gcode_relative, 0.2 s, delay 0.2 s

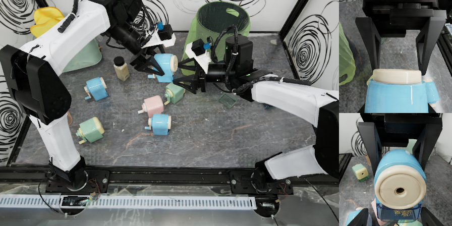R 290 -29 214, 19 95 -24, 98 -20 -3, 69. L 307 24 232, -17 -71 -68, -98 21 3, 57. Camera -129 -1 703, 49 0 -87, 1 -100 0

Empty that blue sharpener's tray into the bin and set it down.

T1 G91 G1 X0.3 Y0.3 Z0.1 A0.0 B0.0 C0.0 S68.0
T2 G91 G1 X0.0 Y0.0 Z0.0 A0.0 B0.0 C0.0 S40.3
